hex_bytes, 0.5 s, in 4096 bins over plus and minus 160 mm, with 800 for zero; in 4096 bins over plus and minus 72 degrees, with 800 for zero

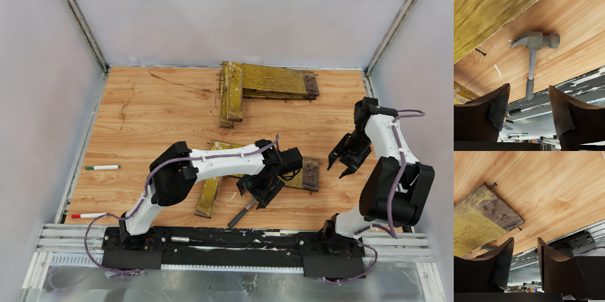R 349 834 387, -1 100 -2, 73 -1 -68, 37. L 75 879 306, 0 100 3, 75 2 -66, 59. Camera 934, -1 88 48, 100 1 0

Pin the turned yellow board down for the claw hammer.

80080080080080080093B8353C46EC8EEAEF6DE026
